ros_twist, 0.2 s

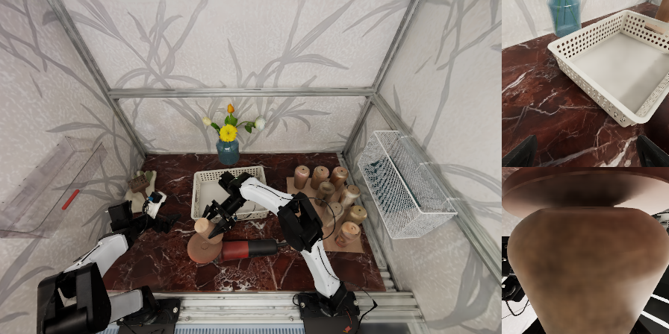R 213 105 193, -64 73 -23, -76 -64 7, 57. L 328 274 127, 68 -55 -48, -62 -78 1, 95. Camera -91 -45 878, 64 -1 -76, -4 -100 -1

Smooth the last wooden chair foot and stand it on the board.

right_twist: {linear: {x: -0.009, y: 0.001, z: 0.032}, angular: {x: 0.15, y: 0.04, z: 0.02}}
right_gripper: {position: 0.017}
left_twist: {linear: {x: 0.000, y: 0.000, z: 0.000}, angular: {x: 0.00, y: 0.00, z: 0.00}}
left_gripper: {position: 0.095}
